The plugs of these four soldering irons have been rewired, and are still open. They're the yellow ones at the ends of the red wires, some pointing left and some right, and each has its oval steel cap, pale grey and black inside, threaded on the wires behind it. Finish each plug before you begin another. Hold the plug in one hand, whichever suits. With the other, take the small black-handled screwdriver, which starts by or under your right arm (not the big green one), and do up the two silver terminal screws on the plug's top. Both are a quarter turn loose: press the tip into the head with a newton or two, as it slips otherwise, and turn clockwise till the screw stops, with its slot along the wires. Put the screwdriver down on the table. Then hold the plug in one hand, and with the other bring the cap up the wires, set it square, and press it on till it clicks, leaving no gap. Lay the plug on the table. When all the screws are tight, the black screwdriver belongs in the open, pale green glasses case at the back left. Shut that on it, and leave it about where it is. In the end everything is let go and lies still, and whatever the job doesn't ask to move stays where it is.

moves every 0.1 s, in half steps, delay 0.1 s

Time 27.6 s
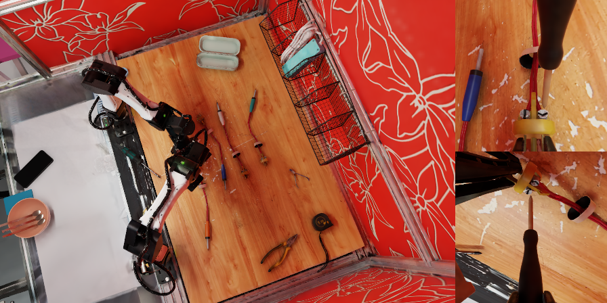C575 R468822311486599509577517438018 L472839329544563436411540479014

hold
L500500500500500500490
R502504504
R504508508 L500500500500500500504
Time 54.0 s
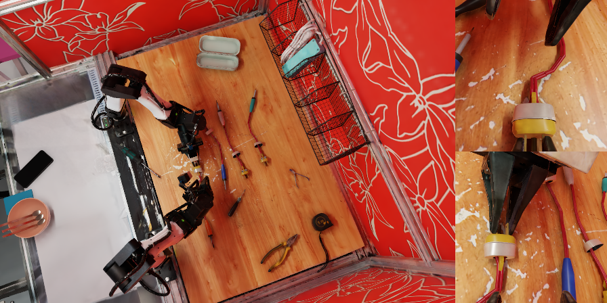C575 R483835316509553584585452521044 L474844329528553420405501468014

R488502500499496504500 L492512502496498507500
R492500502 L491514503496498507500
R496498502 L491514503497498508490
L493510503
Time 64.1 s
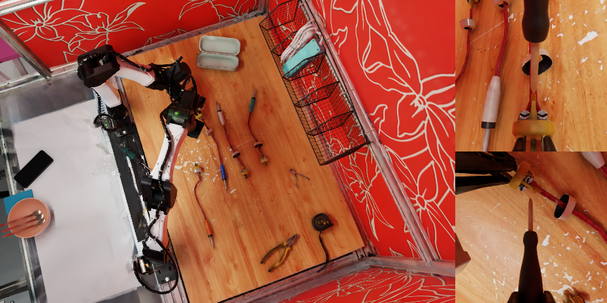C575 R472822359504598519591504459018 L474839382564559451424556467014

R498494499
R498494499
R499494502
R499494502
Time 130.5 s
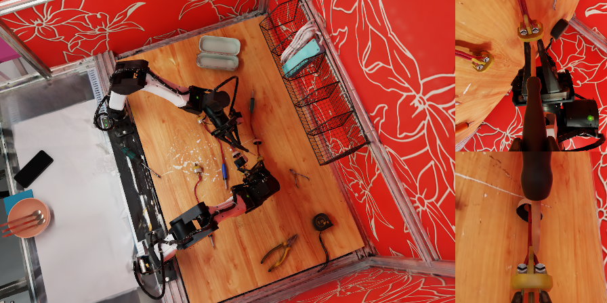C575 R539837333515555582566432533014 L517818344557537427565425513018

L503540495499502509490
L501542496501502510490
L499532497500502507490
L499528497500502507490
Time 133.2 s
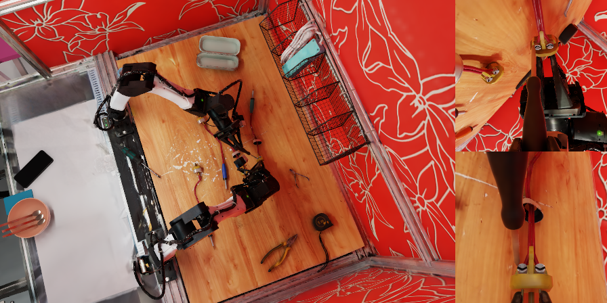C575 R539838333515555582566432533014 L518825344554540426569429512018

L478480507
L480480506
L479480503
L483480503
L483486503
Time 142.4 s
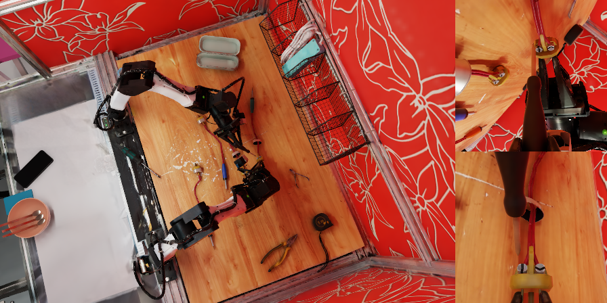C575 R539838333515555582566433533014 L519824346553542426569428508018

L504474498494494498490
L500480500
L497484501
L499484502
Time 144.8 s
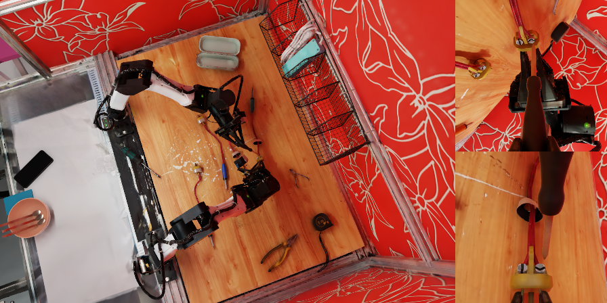C575 R539838333515555582566433533014 L520820346555539426568427512018

L507510497
L504506498
hold
hold
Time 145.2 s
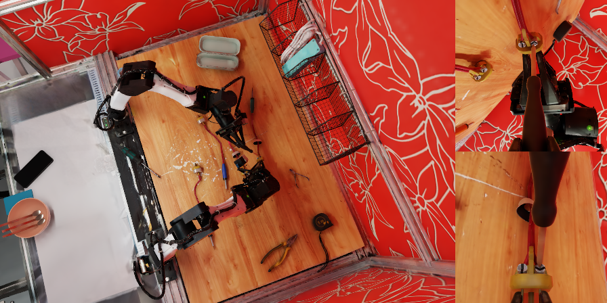C575 R539838333515555582566433533014 L520822345554539425568428511018

hold
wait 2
L503506499499498502490
L506510499
L504510501
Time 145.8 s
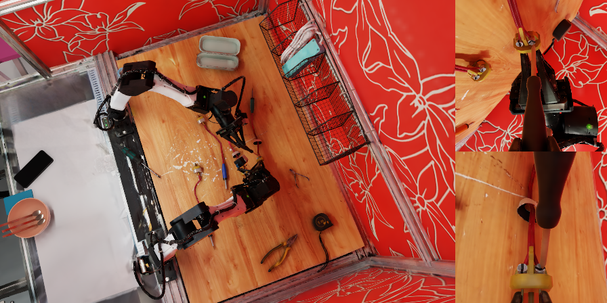C575 R539838333515555582566433533014 L521822345554538425568427511018

L503506499
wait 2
L506504499
L509508497
L509508497506506499490
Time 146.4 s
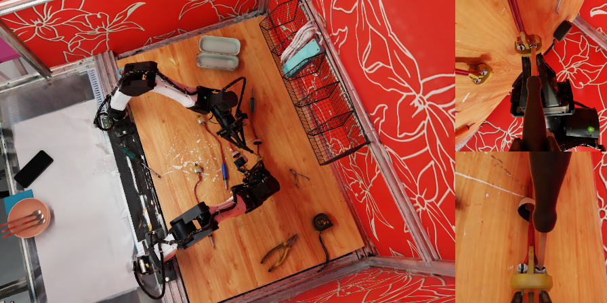C575 R539838333515555582566433533014 L521823345553538425568427511018

L508508498514510497490
L503506499530522491490
R497500505 L498508503542530487490
R494498506 L495508504552538484490
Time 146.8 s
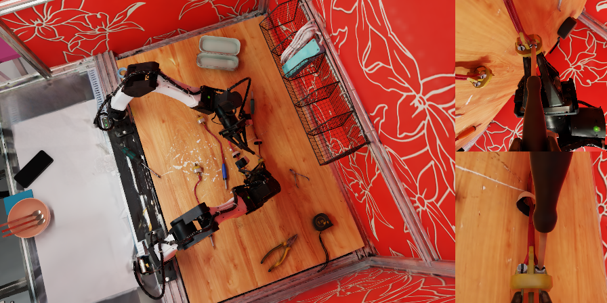C575 R541838332517555582567433532014 L523822344549542424567425502018

R493500507 L492510504556542480490
R491500506 L491510503558544478490
R491502506 L489512505559544476490
R491502506 L488512504560544477490
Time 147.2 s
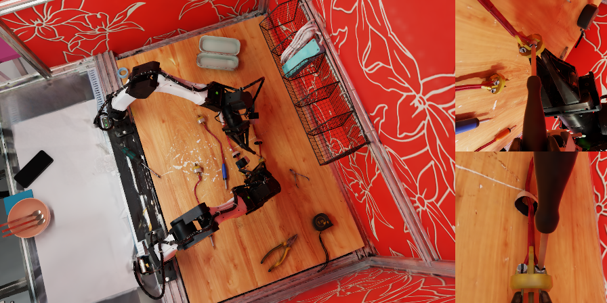C575 R541838332517555582566432532014 L523821343537558427556424468018

R491502506 L488512504561546476490
R492502504 L489512505561546476490
R492502504 L489512505560548477490
R492502504 L489510505560548477490
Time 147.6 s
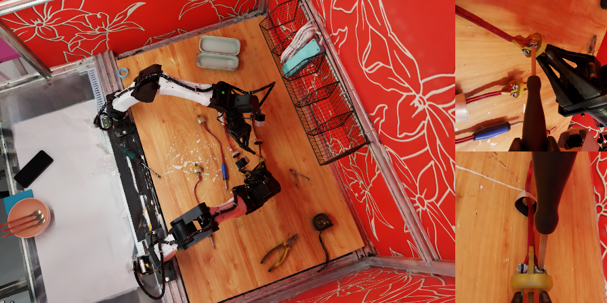C575 R541838332517555582566432532014 L523821343528573438538432438018

R493500503 L491510506560548477490
R495500504 L491510506560548477490
R496500502 L494508506560548477490
L495506504560548477490
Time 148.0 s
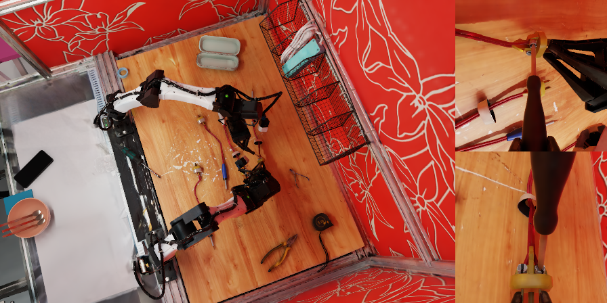C575 R540838332516555582567433532014 L522821342524585454516450415018

L497506505560548477490
L497506505559548479490
L498506506559548479490
L498506506550542483490
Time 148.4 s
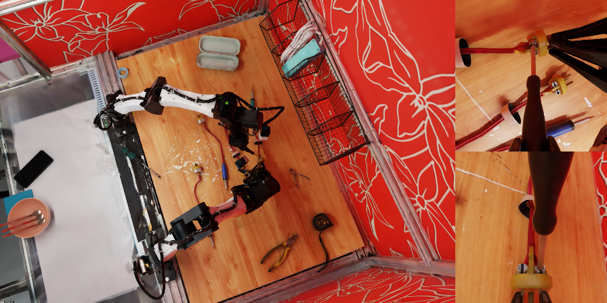C575 R540838333516555582567433532014 L522821342524593471494471404018

L499506504543536485490
L493500507532528488490
R506498499 L487494508525522490490
R506498499 L479486510519516493490
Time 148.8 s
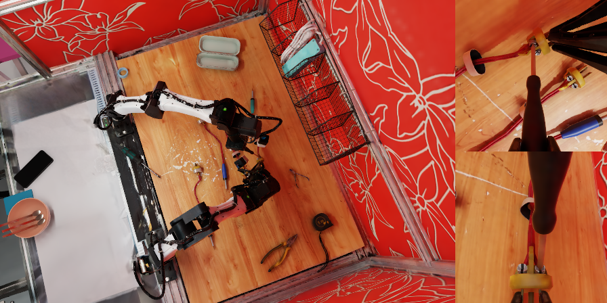C575 R539839333514556582568434533014 L521822341526595485475491404018

R509494501 L475474512513510494490
R510494499502502494500 L476474511509504497490
R514494497502504494500 L480476508507502497490
R516498494499504494500 L484478506
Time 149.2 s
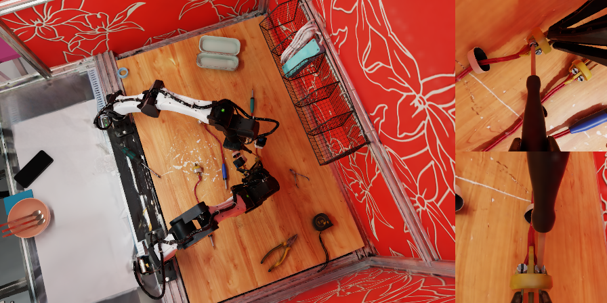C575 R538838334512555583567434534014 L519821342527595487472495404018

R514500493498506496500 L483480503
R513500492498506496500 L483482503
R513502492498504496500 L483482503
R512502493497504498500 L483482503
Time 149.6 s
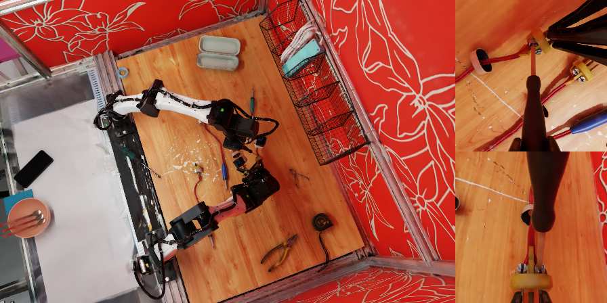C575 R538838334513554583566433533014 L519821342528595488472496404018

R510504492 L486486503
R507506493 L491492506
R506506494 L494498508
R503504495 L497502508
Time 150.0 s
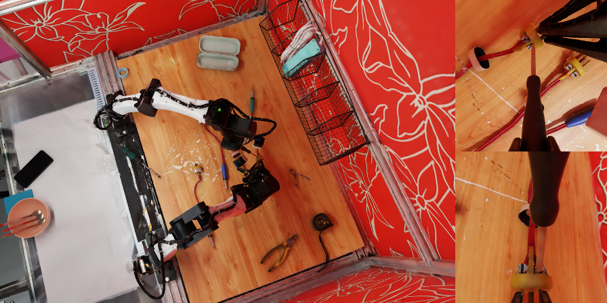C575 R539837334514554583566432533014 L518818342528595488470497405018

R503504495 L500502507
R502502497 L501502506
hold
hold
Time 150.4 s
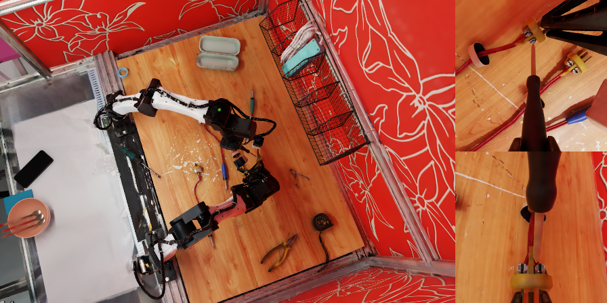C575 R539838333514555582566433533014 L517819342527596488470497405018

hold
hold
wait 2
L492488504497502498490
L485476509496504495490
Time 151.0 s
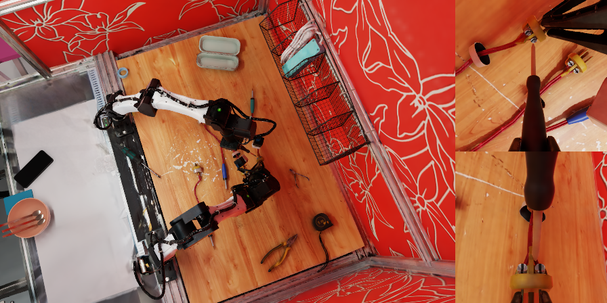C575 R539838333515555582566433533014 L517819342527596489470497405018

L504466534489518481490
L535454559480532465490
L592484578471542452490
L639518577467550445490
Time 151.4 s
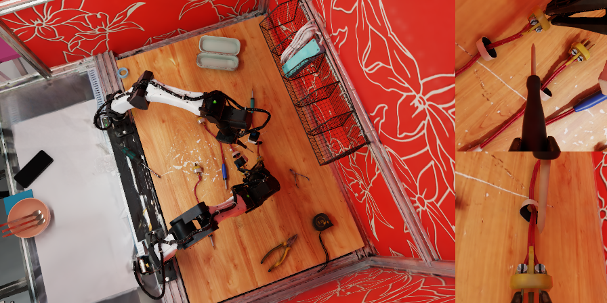C575 R539838333515555582566433533014 L516816349531593483464495407018

R500500500499502504500 L665560558466558442490
R500500500498502511500 L668594539468566443490
R500502500496506521500 L650626520469566446490
R498506499495508530500 L628626510469564446490
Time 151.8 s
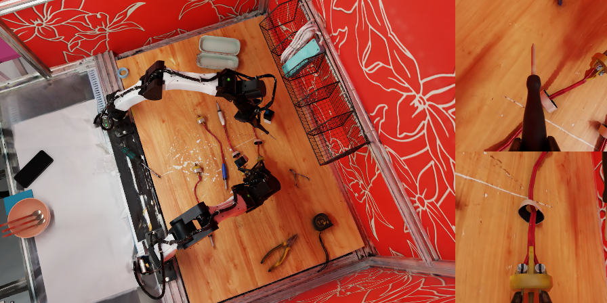C575 R540837334514556582567434534014 L538825365547580462445493417018

R494514498494510539500 L583600497473552454490
R489524495489510546500 L557576487479540460490
R484534495489508550500 L526544479485528471490
R482542495489508553500 L519526479488520478490
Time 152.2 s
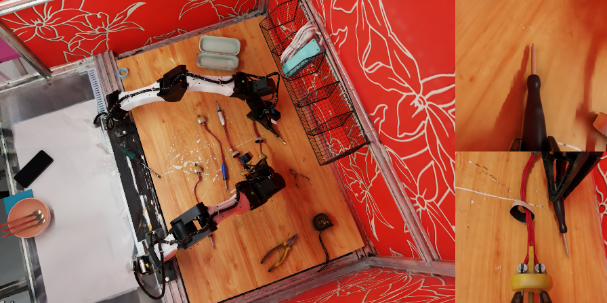C575 R542833334511559580576443531014 L550843370551566445429497430018

R477546492488508554500 L507524478489514488490
R476544493487508556500 L500532481491510496490
R476538493490508556500 L495538485493508500490
R474536495490508556500 L495536485492508502490
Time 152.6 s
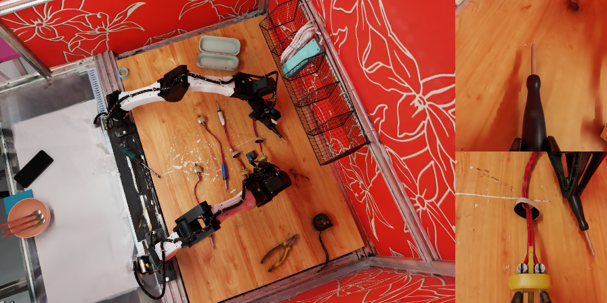C575 R543835334504564577586459530014 L552842369554562443427501432018

R473538494490508556500 L495536485493508503490
R473538494489508557500 L494536487493508503490
R471538493489508557500 L495532489493506503490
R471536493489508557500 L498518492496504499490
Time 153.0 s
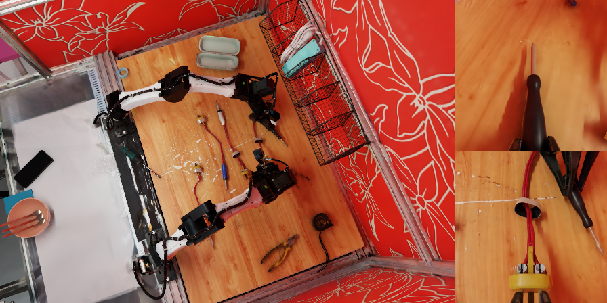C575 R543836334496566575593474527014 L551845368552562441425499434018

R468536494490506551500 L502500494
R468534494492506548500
R468534494495504537500
R472530496497502529500 L497504498
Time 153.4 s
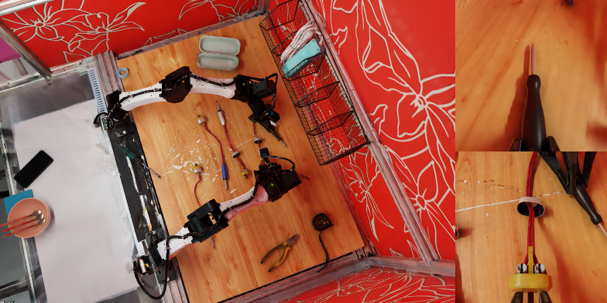C575 R542837333488568572597492524014 L551846367552560439424499435018

R475528498497500522500 L497504501
R478526500498500521500
R483526501498500518500
R483526501499500516500
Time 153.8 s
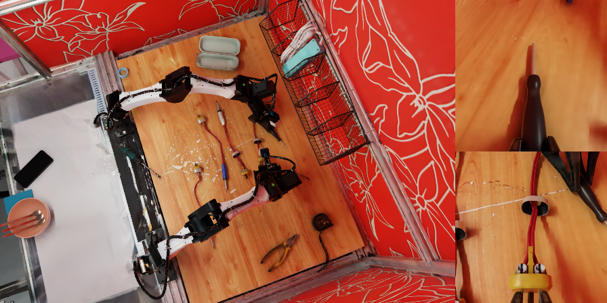C575 R541837333485568572597496524014 L551847367551560439424498435018

R484524499500500514500
R488516500501500510500
R491508499
R494506498
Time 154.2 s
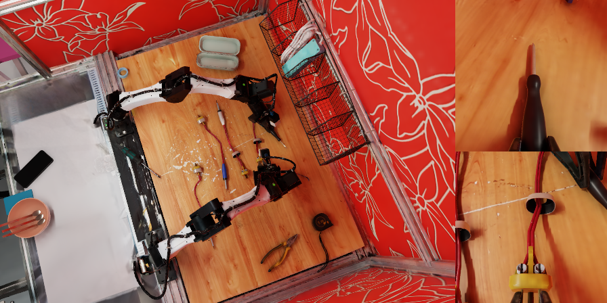C575 R540840333482567572597501524014 L551847367551560439424498435018

R496506499
R497506498
R497506498
R498506499
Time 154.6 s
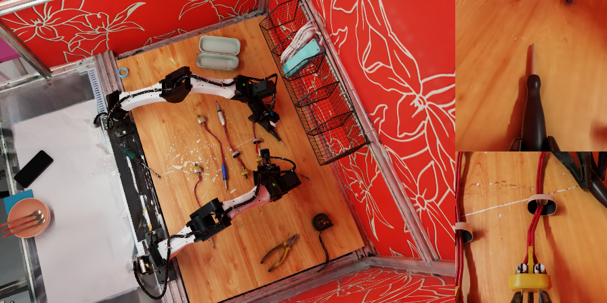C575 R539840333481567572597502524014 L551847367551560439424498435018

hold
hold
hold
L500498500502500501514
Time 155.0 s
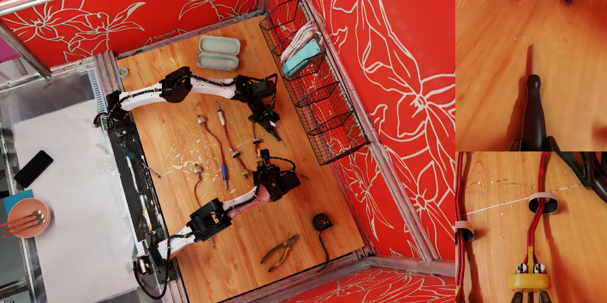C575 R539841333481567572597502524014 L551847367551560439424498435018

hold
L500498500502500501515
L503494499501500498505
L504494501501500498508
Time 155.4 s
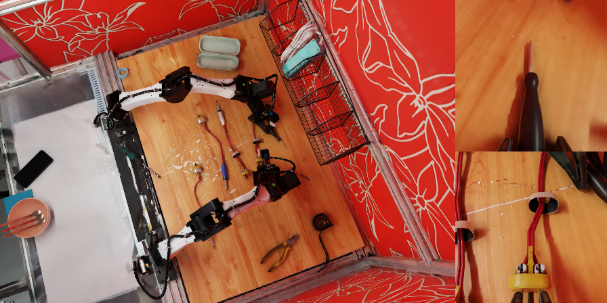C575 R539841333481567572597502524014 L550847367550561439424497435035

L503494502501500498506
L502482504
L498470506
L492452512502506494500
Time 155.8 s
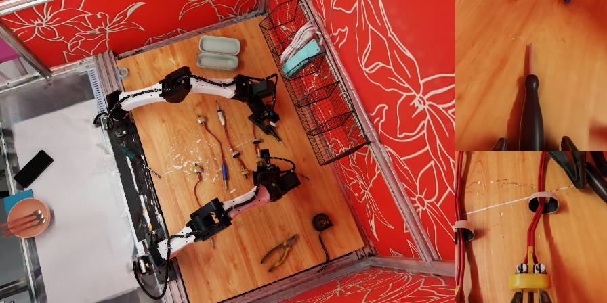C575 R539841333481567572597502524014 L550846367550561439424498435040

L486432517504512486500
L453416502510532466500
L419400485517552449500
L406424469519562438500
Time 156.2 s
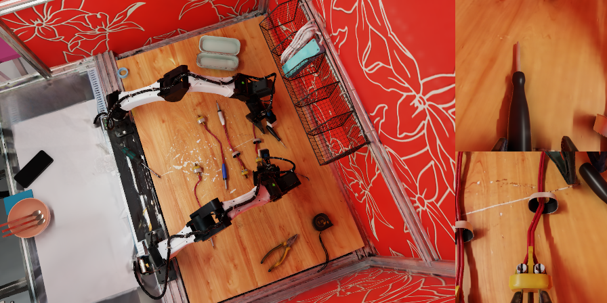C575 R539841333481567572597502524014 L545843367547562437419503442040

L420452454516564432500
L454488460513550444500
L479510470508536459500
L497498479502522472500
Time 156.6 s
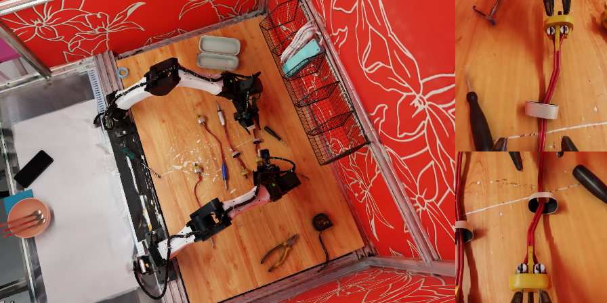C575 R539841333481567572597502524014 L532839363544557431410529468040

L499494483498514482500
L495498489497508491500
L491502492495506497500
L491504492494506498500
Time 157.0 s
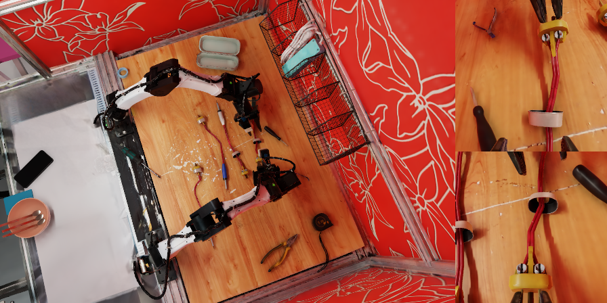C575 R539841333481567572597502524014 L533838361545555430411537472040

L491502492493504500500
L492502494494504501500
L493502496
hold
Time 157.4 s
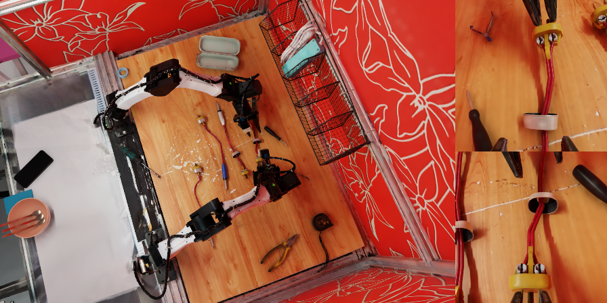C575 R539841333481567572597502524014 L532838361544553428411537473040

hold
hold
hold
L504510493
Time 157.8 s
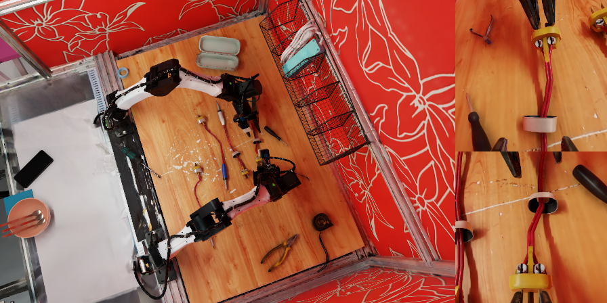C575 R539841333481567572597502524014 L532838360544553427411537473040

L510516485
L515524477
L519532472
L521540475
L523540484
